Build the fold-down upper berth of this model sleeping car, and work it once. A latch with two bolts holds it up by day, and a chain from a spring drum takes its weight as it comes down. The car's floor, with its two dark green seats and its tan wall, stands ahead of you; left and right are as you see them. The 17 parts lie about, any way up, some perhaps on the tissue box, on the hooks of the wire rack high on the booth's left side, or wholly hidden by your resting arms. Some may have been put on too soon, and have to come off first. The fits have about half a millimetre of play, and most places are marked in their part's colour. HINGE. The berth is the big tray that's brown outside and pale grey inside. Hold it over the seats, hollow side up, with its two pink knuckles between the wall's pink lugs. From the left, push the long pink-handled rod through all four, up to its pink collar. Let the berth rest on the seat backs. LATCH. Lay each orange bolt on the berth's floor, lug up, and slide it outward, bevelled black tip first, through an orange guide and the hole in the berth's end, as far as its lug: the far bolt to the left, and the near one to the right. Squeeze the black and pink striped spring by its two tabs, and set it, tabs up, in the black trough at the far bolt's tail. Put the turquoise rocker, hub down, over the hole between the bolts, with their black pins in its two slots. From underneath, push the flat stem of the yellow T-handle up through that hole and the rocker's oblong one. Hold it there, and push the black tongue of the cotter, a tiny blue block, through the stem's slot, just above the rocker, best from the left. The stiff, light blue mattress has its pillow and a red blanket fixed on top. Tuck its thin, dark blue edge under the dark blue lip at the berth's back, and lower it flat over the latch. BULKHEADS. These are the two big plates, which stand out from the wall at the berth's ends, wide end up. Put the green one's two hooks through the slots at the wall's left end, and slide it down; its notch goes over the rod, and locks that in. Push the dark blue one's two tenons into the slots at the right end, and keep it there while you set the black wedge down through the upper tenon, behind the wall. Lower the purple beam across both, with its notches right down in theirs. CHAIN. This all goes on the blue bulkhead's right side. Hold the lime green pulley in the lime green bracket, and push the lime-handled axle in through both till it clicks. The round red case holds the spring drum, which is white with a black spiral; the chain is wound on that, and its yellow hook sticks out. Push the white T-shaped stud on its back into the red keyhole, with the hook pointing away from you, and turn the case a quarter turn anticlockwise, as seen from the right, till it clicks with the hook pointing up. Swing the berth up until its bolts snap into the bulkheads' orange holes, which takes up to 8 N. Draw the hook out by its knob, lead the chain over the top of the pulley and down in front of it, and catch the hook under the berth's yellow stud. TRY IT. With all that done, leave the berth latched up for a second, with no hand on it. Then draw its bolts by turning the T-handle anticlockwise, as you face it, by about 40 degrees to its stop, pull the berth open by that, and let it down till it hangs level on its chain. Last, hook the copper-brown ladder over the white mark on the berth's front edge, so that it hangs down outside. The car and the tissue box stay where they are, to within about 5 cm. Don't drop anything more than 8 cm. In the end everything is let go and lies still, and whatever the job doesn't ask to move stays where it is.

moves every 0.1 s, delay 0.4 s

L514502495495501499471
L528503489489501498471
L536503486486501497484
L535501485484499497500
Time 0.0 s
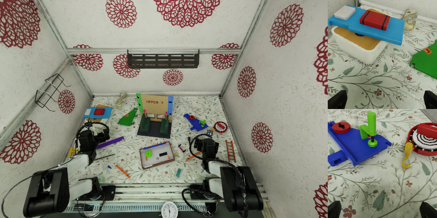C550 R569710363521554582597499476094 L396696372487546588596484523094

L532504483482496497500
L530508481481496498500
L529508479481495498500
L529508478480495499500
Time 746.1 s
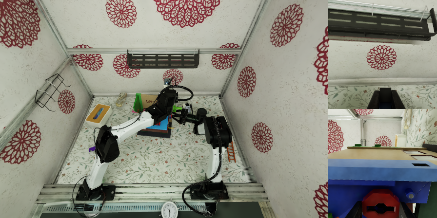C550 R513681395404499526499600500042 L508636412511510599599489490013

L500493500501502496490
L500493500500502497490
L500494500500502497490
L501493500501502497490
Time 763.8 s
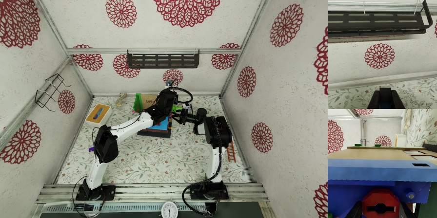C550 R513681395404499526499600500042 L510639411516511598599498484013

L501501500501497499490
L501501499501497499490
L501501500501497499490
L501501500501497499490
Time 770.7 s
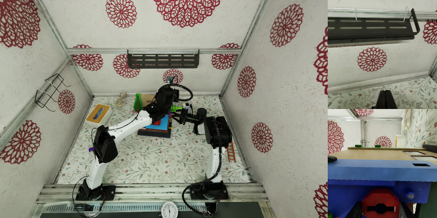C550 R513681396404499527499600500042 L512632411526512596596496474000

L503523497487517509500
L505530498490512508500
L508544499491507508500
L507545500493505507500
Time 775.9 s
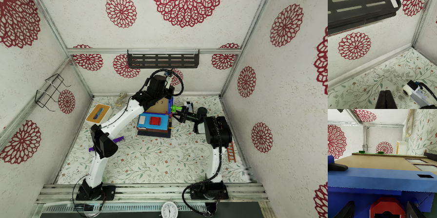C550 R514678400406497533498600504061 L511634411550536579585500447000

R506509485495496499500 L500496499
R519507486496500499500 L500496499
R517503489 L500496499
R522495493501503499500 L499497499
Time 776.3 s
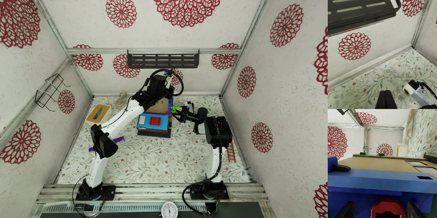C550 R514679399406497533498600504062 L511634411550536579585500447000

R520489494504502499500 L500497499
R520489492504502499500 L500497499
R515491495504502499500 L499497499
R512491495504501499500 L500497499
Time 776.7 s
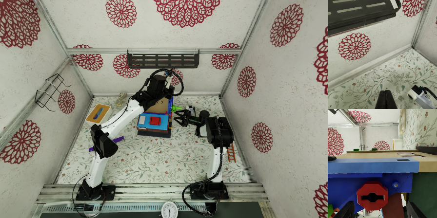C550 R518684395406500533499600497062 L512634411550535579585500447000

R510491495504501499500 L500497499
R511490495505501499500 L500497499
R512490495505501498500 L500497499
R511490496505501498500 L499497499
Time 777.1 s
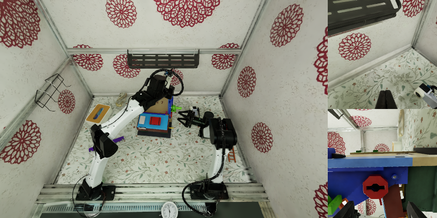C550 R524683394407500536499600496062 L511634411550535579585500447000

R510490496505501498500 L499497500
R510492496504501499500 L500498500
R507494496
R504493497
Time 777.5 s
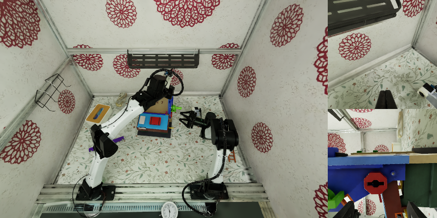C550 R527683393407501537499600496062 L511634411550535579585500447000

R502492498503500499500
R501491498503500499500
R501491498503500499500
R501492498503500499500
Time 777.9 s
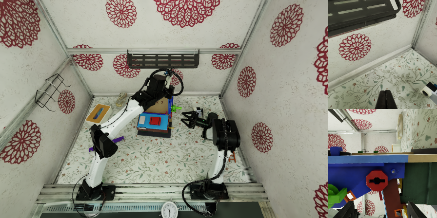C550 R529683392408501539500600497062 L511633411550535579585500447000

R501494499 L501502500
R501498499 L500503500
L500503500
L500503500
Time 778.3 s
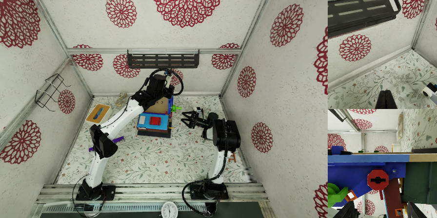C550 R529682392408501539500600498062 L511633411550534580585500447000

L500503500
L500503500
L500503500
L500503500
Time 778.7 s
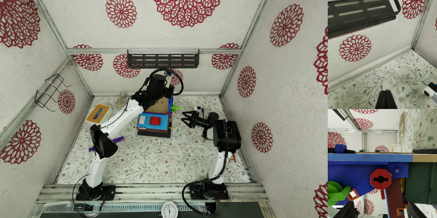C550 R530681392408501539501600500062 L511633411550534580585500447000

L501503500
L500503500
L500503500
L500503500
L500502500
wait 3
L494505487498501501540
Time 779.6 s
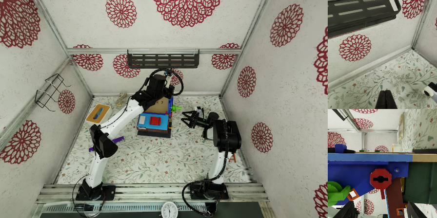C550 R530681392408501539501600500062 L511633411550535580585500447000

L488510474497502502540
L482510464497503502540
L487493473501503499522
L490487473503504497514
L491493471503504498500
L486507465500505501500
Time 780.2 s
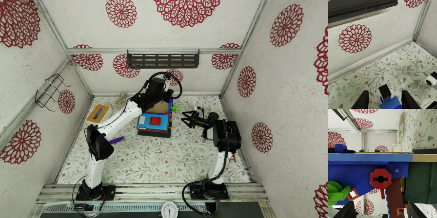C550 R530681392408501539501600500062 L507640407548542577585501447043

L492504474500505501500
L491502476500505500500
L488504475500505501500
L481513469498506503500
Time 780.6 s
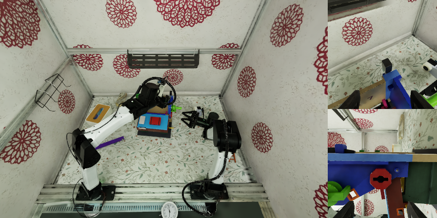C550 R530681392408501539501600500062 L501641397548543576584502446061

L487507477499505502500
L486506479499506502500
L482511480498506503500
L475520476495507505500
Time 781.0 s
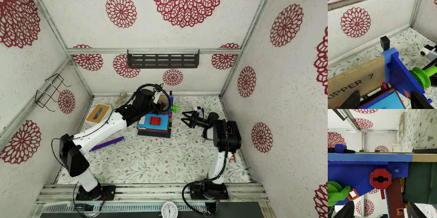C550 R530681392408501539501600500062 L495644388549546574582503443061

L481514483497505503500
L478514486496505504500
L476520485495506505500
L469526482494507507500
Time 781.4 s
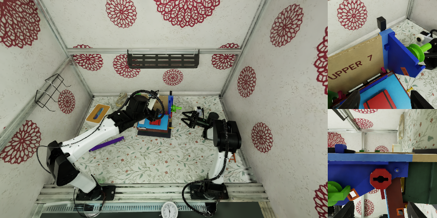C550 R530681392408501539501600500062 L489648380551549570579504439061

L476521485495506506500
L477520485495507506500
L476522486494507506500
L468528484493507507500
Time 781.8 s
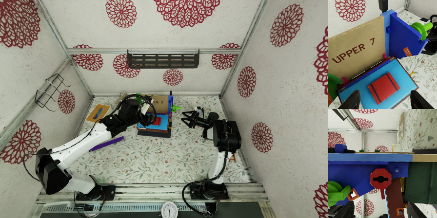C550 R530681392408501539501600500062 L481652375552553567577505436061

L477522486494506506500
L477522486494508506500
L475523487493509506500
L467530486492509507500
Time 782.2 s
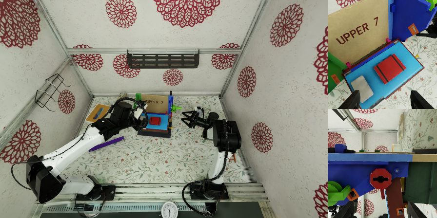C550 R530681392408501539501600500062 L471658371551559562574507433061

L477524487493508505500
L478523487493509505500
L476524488493510506500
L467528489492509507500
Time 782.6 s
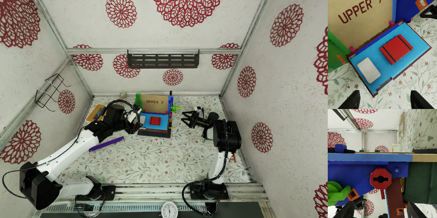C550 R530681392408501539501600500062 L462664368550564558571508430061

L477523489493508505500
L478523489493509505500
L476524490493510505500
L468529491491510506500
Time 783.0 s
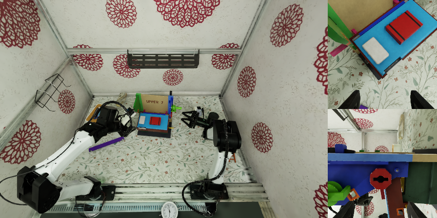C550 R530681392408501539501600500062 L452670367548570553567508427061

L477526491491509504500
L479528490490510504500
L477529490490511504500
L469532491490510505500
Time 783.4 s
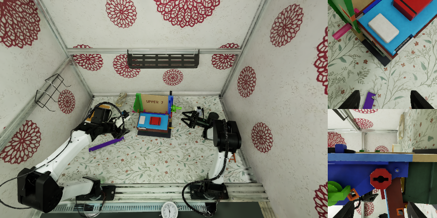C550 R530681392408501539501600500062 L442676366546575548564510424061

L478526490491509503500
L480525489491510503500
L478526489491510503500
L470530490489509504500
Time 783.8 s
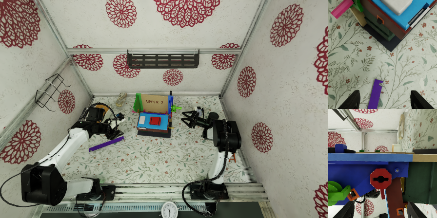C550 R530681392408501539501600500062 L432682366543580542559510420061

L478523491491508502500
L478521490492509502500
L476520490493509503500
L470522490491508504500
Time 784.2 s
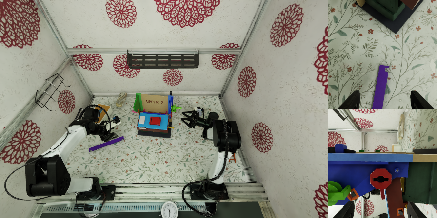C550 R530681392408501539501600500062 L422690365539585535554509417061

L477518491492507503500
L480515491493507503500
L483512490494507502500
L483512490494505502500
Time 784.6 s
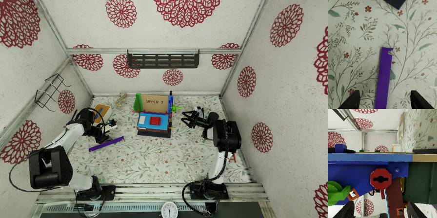C550 R530681392408501539501600500062 L413697363537589528550507413061

L485512490493504501500
L488510490493504501500
L491509491493503500500
L492508492494503500500
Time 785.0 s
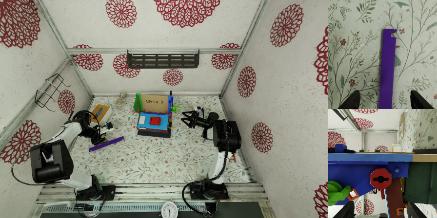C550 R530681392408501539501600500062 L406701362534591524545506411061

L493507492494502499500
L493507492494502499500
L493507492493502499500
L496506492494501498500
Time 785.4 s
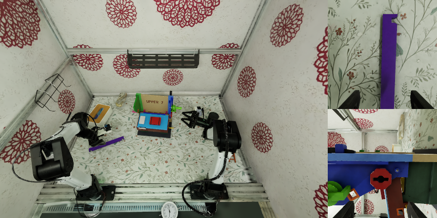C550 R530681392408501539501600500062 L402704361531593521542506409061

L498504493494501498500
L500503493494500497500
L501503493494500497500
L502502494494500497500
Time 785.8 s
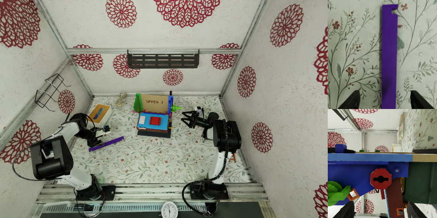C550 R530681392408501539501600500062 L399706360530593519540506409061

L502502494494500497500
L502502494495500497500
L501501495497500498500
L502500497
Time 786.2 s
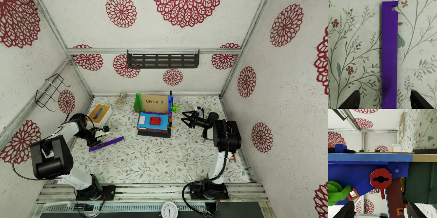C550 R530681392408501539501600500062 L399706360530594519540506408061

L502500499
hold
hold
L501499502
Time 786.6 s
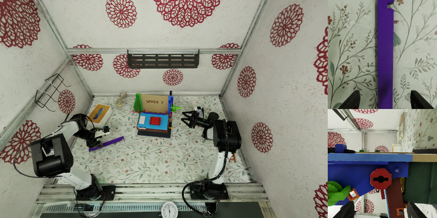C550 R530681392408501539501600500062 L399707358531594515540501408061

L501499502
hold
hold
hold
L504510502
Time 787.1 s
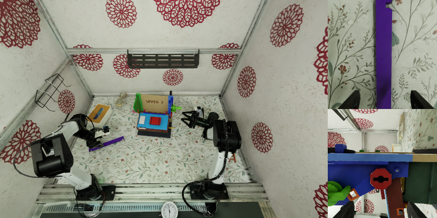C550 R530681392408501539501600500062 L399707358531594514540500408061

L507519503
L508524503
L509525501
L507520502
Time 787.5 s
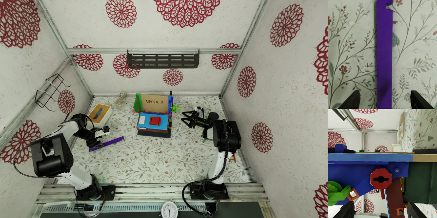C550 R530681392408501539501600500062 L399706358532594514540501408061

L506517503
L505514502
L506514501
L506513500
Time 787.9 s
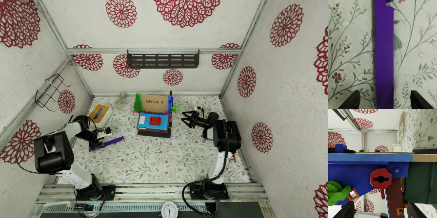C550 R530681392408501539501600500062 L400712359532594514539500408061

L506514499
L506514498
L505511497
L504508497
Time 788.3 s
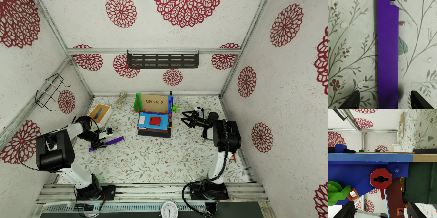C550 R530681392408501539501600500062 L401715361532594515539502408061

L503506497
L503506496
L504506495
L504506495
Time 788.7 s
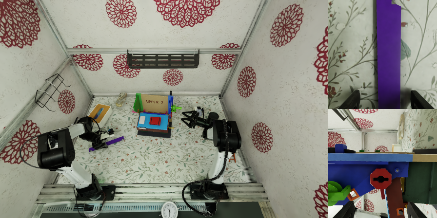C550 R530681392408501539501600500062 L402718361532593515539502408061

L503504496
L501502498
L500502498
L500502498
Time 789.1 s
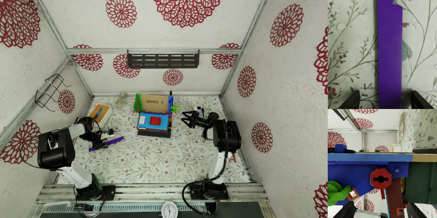C550 R530681392408501539501600500062 L402718361532593516539502408061

L500502498
L500502498499500501460
L500502498499501501460
L499502499499501501460
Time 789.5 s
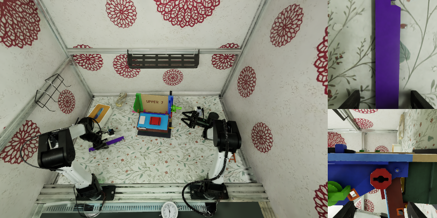C550 R530681392408501539501600500062 L403719361532593515540501409061

L498502499500500502475
L498502499500500502475
L498502499500500502475
L498502498
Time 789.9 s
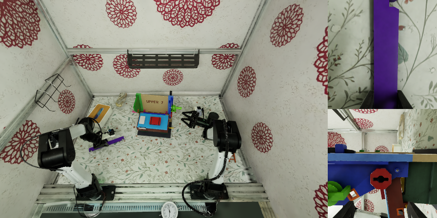C550 R530681392408501539501600500062 L403719361533593515540500409026

L498502498
L498502498
L498502498
L498502498
L498502498
L498502498
L498502498
L498490498
L498479498
L498468499
L498458500
L498463504
L498473503
L499484500
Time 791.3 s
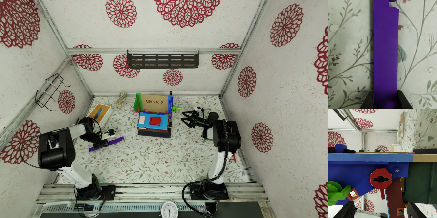C550 R530681392408501539501600500062 L403718360533594513540499408026

L499487501
L499487503
L498487505
L498488505
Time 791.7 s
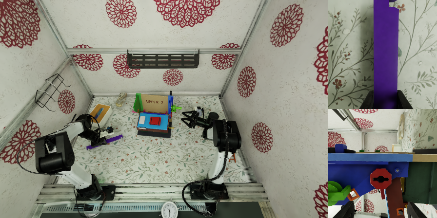C550 R530681392408501539501600500062 L403711360532594514540500408026

L498491505
L499496502
hold
hold
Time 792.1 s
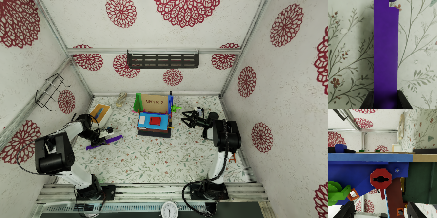C550 R530681392408501539501600500062 L403710359532594513540499408026

hold
hold
L513494497504503501490
L526487494509506503490
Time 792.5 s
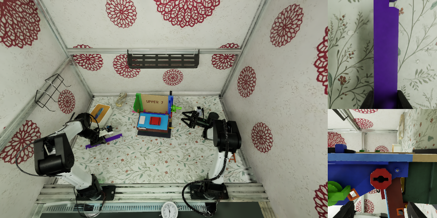C550 R530681392408501539501600500062 L403708360531594515540501408026

L532485492511508504490
L535485491512508504490
L534489492512507504490
L531492493511506504490
R503500486504498497480 L530491494512506505490
R506500471507496494480 L528490497512505505490
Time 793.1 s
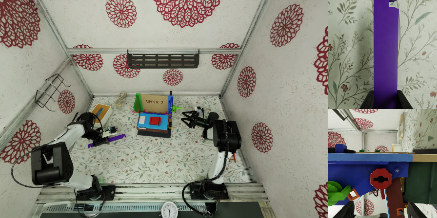C550 R530681392408501539501600500062 L411702358530593521533510406026

R508499458511494491489 L529490496513505505490
R505499468510494493500 L518494499509502504490
R500502467511492492500 L520493499510502504490
R496508464510491490500 L525491500512503505490
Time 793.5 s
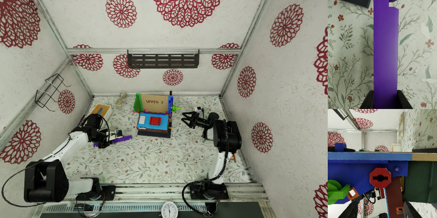C550 R530681390408501539502600500048 L422697355529591530523523405026

R495509461509491490500 L529490498513505505490
R492506461511490490500 L530487499515505504490
R488510461510488491500 L530486501516504505490
R487510466508489492500 L528487501515503505490
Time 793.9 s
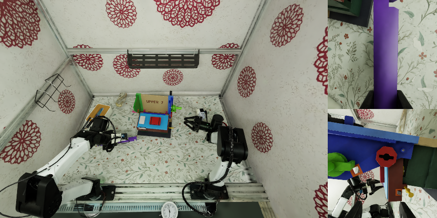C550 R532679380406505535510599513043 L431693352528589537515534407026

R483505465509487492500 L529485502516503504490
R479501464511486492500 L530483504517502504490
R479499468511487493500 L529482505517502503490
R479498468511487493500 L532477506518503503490
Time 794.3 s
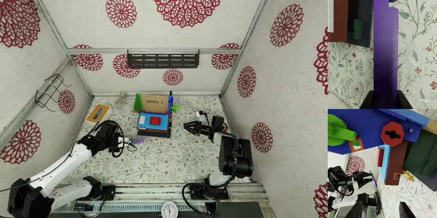C550 R531679370405512529520594527043 L443688349529585545502546411026

R480497469512487492500 L534473508519503502490
R481496473511488493500 L535472509519503501490
R480494474512487493500 L536472508519503501490
R479493474512486494500 L538472507520503502490
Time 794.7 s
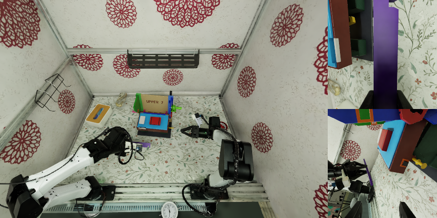C550 R526679361403517520524588541043 L453685345529581551491556417026

R481493477510487494500 L536472507519503501490
R479491478511486495500 L538470507520503500490
R478490480511486495500 L538469507520503500490
R478490482510487496500 L538471506519504501490
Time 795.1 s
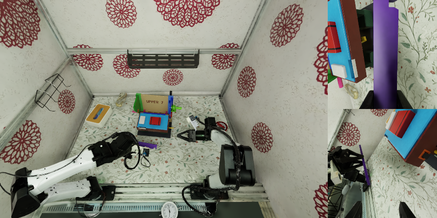C550 R520678353403522510524580555043 L463680343530575559480566427026

R476489485510486496500 L526477508515502499490
R475488489510486496500 L514483510511499498490
R476488492509486497500 L507487510508498498490
R479492495507488497500 L507489508507498498490
